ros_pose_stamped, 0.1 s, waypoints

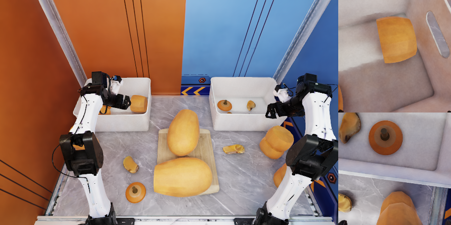R 427 -443 206, 36 4 -93, 13 -99 0, 93. L 517 305 201, 58 -25 -78, -31 -95 7, 93. Camera -129 57 873, 65 1 -76, 0 -100 -1
right_pose: {position: {x: 0.4274, y: -0.4433, z: 0.2063}, orientation: {x: -0.981, y: -0.064, z: -0.184, w: 0.011}}
right_gripper: {position: 0.0931}
left_pose: {position: {x: 0.5175, y: 0.3048, z: 0.2008}, orientation: {x: 0.933, y: -0.139, z: 0.322, w: 0.086}}
left_gripper: {position: 0.0932}

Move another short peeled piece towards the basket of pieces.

right_pose: {position: {x: 0.3856, y: -0.4414, z: 0.2169}, orientation: {x: -0.976, y: -0.085, z: -0.198, w: 0.017}}
left_pose: {position: {x: 0.4860, y: 0.3564, z: 0.2180}, orientation: {x: 0.922, y: -0.114, z: 0.367, w: 0.037}}
